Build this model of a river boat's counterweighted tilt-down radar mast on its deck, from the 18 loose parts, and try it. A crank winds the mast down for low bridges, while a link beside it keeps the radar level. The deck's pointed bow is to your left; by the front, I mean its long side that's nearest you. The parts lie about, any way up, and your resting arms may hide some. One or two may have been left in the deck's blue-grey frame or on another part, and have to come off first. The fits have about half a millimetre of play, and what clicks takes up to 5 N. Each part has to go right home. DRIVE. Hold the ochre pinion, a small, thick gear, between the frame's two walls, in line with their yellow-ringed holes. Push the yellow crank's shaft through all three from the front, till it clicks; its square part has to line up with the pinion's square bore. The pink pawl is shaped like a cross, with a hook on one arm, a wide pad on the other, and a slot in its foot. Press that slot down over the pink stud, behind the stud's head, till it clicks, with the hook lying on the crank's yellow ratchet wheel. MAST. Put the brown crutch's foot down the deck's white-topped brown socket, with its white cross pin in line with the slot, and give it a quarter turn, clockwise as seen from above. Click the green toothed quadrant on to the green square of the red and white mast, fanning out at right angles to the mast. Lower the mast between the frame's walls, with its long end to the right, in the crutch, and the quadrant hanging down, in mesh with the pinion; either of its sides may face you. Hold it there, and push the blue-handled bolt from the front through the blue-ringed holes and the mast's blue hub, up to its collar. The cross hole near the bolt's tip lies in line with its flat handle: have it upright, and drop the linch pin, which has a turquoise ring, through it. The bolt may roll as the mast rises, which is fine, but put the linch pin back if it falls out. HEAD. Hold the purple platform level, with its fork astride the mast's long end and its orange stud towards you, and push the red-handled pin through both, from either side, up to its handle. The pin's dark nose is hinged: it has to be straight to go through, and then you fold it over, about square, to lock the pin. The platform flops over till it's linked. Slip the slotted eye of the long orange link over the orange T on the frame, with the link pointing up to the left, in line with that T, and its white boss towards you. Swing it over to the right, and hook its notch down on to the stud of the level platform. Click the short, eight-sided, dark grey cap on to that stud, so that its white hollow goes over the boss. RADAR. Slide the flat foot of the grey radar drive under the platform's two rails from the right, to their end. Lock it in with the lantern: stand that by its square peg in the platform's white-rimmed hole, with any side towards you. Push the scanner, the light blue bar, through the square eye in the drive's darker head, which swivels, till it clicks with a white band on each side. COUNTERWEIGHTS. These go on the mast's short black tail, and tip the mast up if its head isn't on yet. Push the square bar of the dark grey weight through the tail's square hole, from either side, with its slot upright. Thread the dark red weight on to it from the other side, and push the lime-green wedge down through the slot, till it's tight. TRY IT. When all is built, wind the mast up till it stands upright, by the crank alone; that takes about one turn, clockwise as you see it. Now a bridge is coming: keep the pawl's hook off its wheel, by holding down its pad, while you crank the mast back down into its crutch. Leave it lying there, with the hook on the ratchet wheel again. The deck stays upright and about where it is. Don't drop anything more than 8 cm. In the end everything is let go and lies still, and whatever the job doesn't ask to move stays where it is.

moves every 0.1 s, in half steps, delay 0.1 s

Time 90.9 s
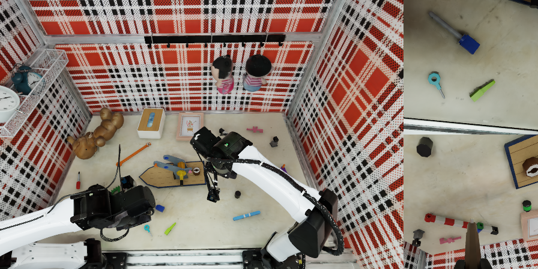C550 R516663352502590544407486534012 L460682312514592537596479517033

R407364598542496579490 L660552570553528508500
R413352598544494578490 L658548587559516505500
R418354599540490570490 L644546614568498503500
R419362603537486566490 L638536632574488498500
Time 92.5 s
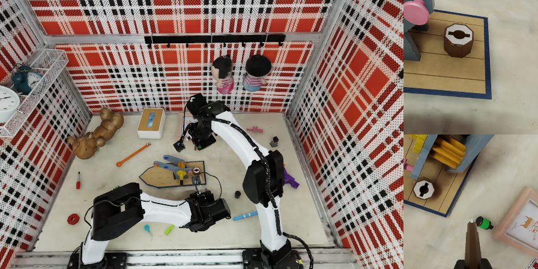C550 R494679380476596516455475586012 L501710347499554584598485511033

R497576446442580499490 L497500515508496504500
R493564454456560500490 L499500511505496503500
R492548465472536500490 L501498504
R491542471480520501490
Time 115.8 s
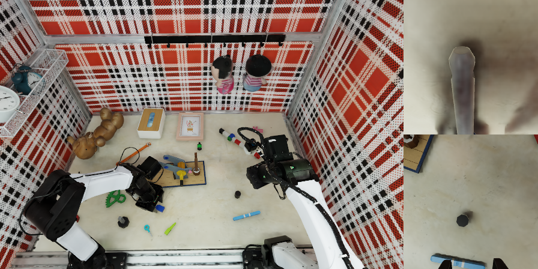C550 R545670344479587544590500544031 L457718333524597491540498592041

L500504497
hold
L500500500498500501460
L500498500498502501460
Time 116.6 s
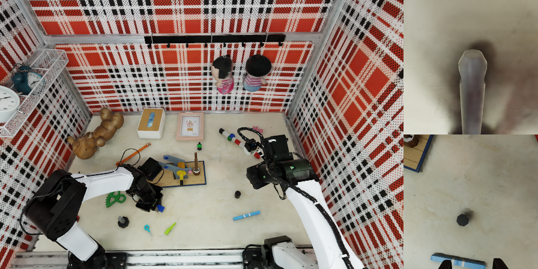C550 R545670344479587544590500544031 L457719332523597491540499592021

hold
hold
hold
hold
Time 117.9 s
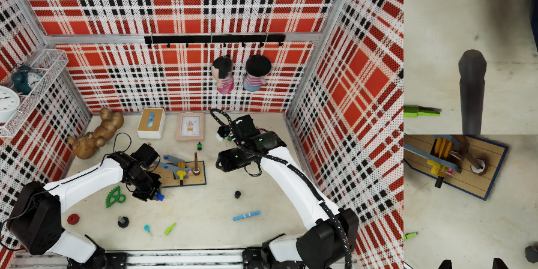C550 R514667352454586523583532546031 L459696336531595498541488590021

R366460507468502542500 L515332496521510457490
R407466504477502532500 L528346505529514450490
R433470504484502524500 L538360515535516448490
R460472505491502518500 L548400530533518452490
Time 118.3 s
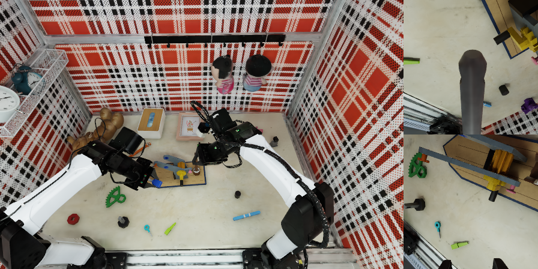C550 R495665353441580509576552539031 L461671337549587509540468586021

R475474508497502513500 L554426543534518456490
R484476508500502510500 L557446556535516461490
R486478509502500509500 L558458564535514463490
R486478509503500510500 L557472562532512466490
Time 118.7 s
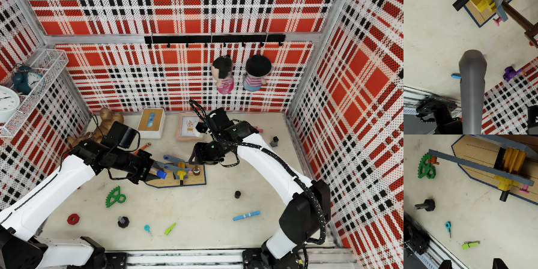C550 R493664352439579507575555536031 L468662341563576514540452578021

R486478509505500509500 L553484557530512470490
R489482509504500507500 L549490553527510473490
R492486506 L546490553527510473490
R495492504 L544490547526510475490
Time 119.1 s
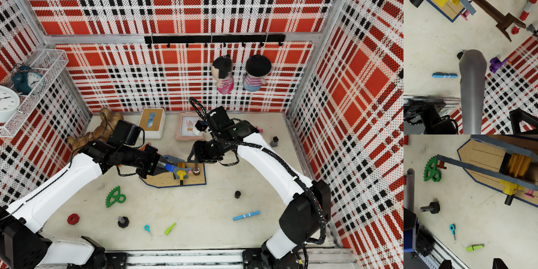C550 R492662353436577508574557536031 L474663348571568518537442572021

L541492544526510475490
R500504500 L539492541525510477490
R500504500 L538494536523510478490
L535494533522510479490
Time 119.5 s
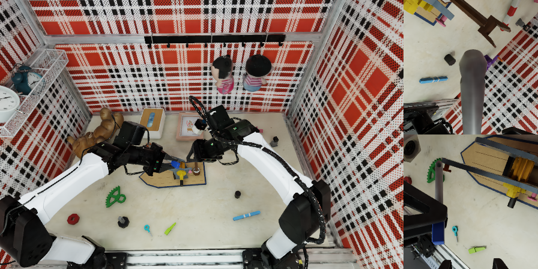C550 R491661354435576508573558536031 L479666354576562520535435568021

L533496530522508479490
L530496527520508481490
L530498524520508481490
L527492520517508483490
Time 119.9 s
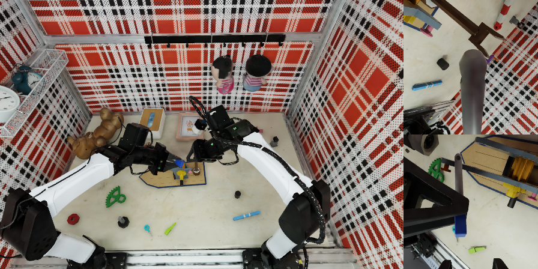C550 R491661354435576508573558536031 L481669357578558521534432565021

L524490516517506486490
L519484513515506487490
L515482508514506488490
L512484505511504488490
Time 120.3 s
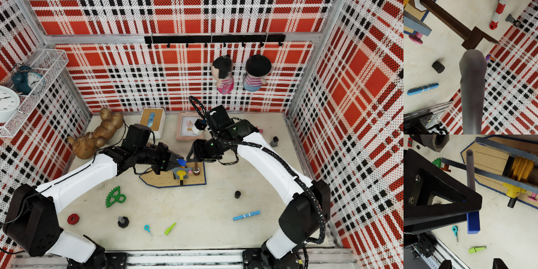C550 R491661354435576508573558536031 L483671358580556522533429562021

L511484504509504490490
L511486504509504490490
L511484504509504490490
L508484504508504491490
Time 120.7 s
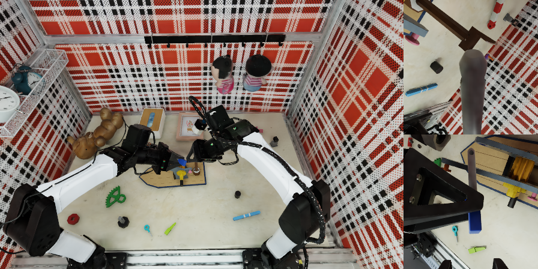C550 R491661354435576508573558536031 L483671359581554522532427561021

L505486503508504494490
L504488502506502495490
L501492502
L498496501
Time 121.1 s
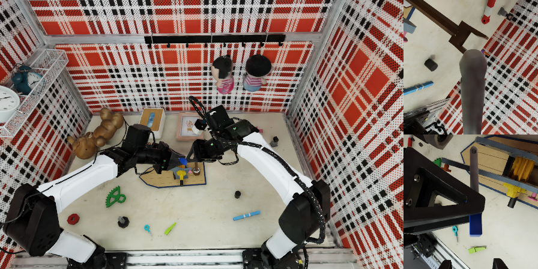C550 R491661354435576508573558536031 L484669359583551522531425558021

L498496501
L497496500
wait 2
R498508501502500499500
R494514502505500496500
R488524502507500496500
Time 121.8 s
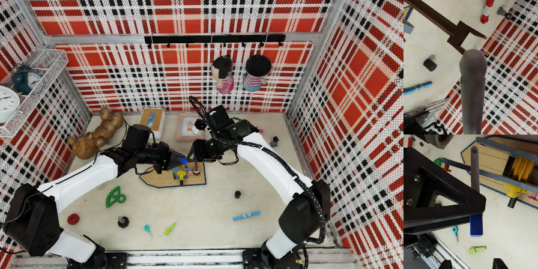C550 R490661354435576509573558537031 L485669359583551522530425558021

R485532504507500496500
R487532506505500496500
R486524512506502498500
R486522512
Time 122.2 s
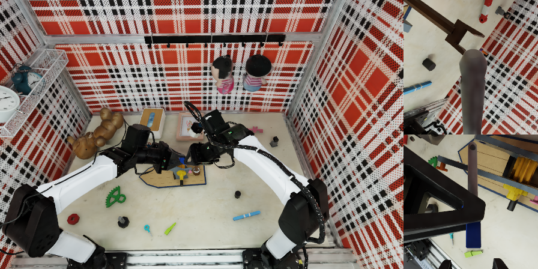C550 R488665354437577510573556539031 L484669359583550523530424558021

R488524507
R489522506
R489520506
R492516506
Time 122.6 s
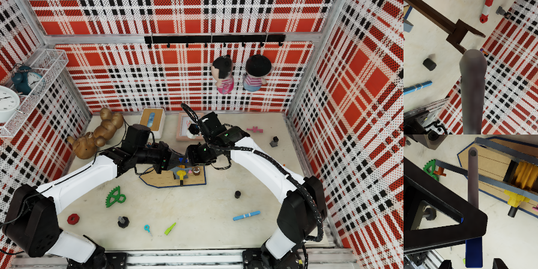C550 R486668354437577511573555540031 L484669359583551523530424558021

R494516505
R498512504
R500510503
R503510500
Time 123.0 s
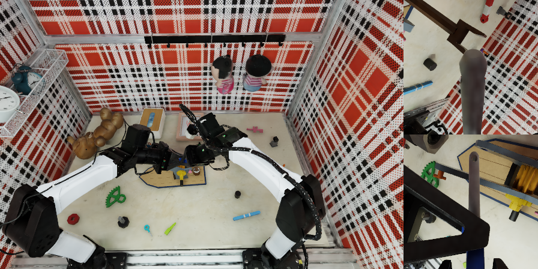C550 R485669355437576511573555540031 L484669359583551522531425558021

R503510500
R503510500
R503508500
R503506500
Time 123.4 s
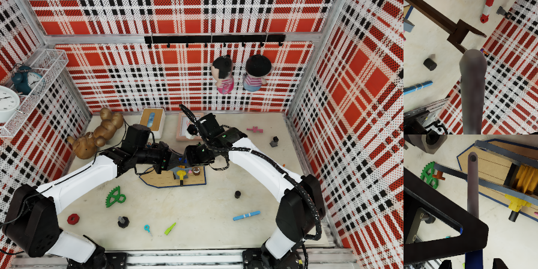C550 R485669355437577511574555540031 L484669359583551522531425558021

R503504500
R500502500
hold
hold
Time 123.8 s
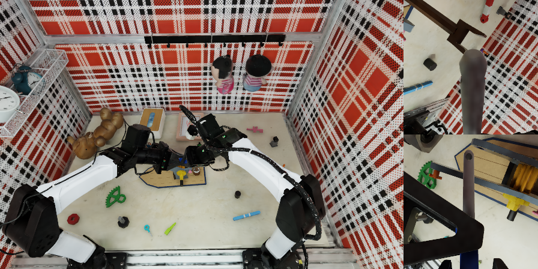C550 R485670355437577511574554539031 L484669359583551522531425558021

R500500500500500500469
R500500500500500500469
R501500502500500500487
R503502500502500499491
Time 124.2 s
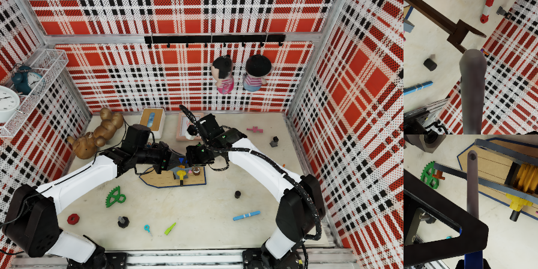C550 R484670355436576511573556539010 L484669359583551523531424558021

R503502500502498499491
R503502500502498499491
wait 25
L500500500500500500522
L500500500500500500522
